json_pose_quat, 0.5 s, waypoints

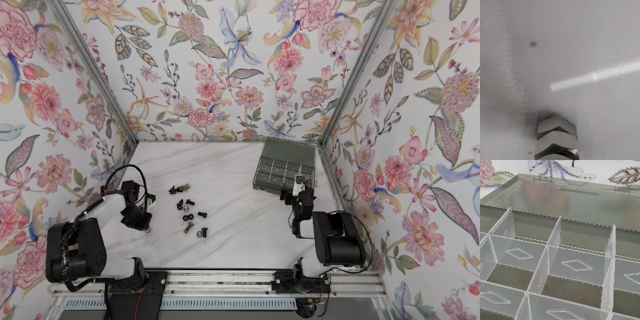R 370 -321 105, 95 -7 -30, -6 -100 4, 95. L 202 342 45, -2 0 -100, -26 -97 0, 23. Camera -135 -69 899, 64 0 -77, 0 -100 0
{"right": {"position": [0.370, -0.321, 0.105], "rotation": [0.035, 0.806, -0.011, 0.591], "gripper": 0.095}, "left": {"position": [0.202, 0.342, 0.045], "rotation": [0.000, -0.991, 0.131, 0.009], "gripper": 0.023}}

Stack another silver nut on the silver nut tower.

{"left": {"position": [0.202, 0.341, 0.048], "gripper": 0.039}}
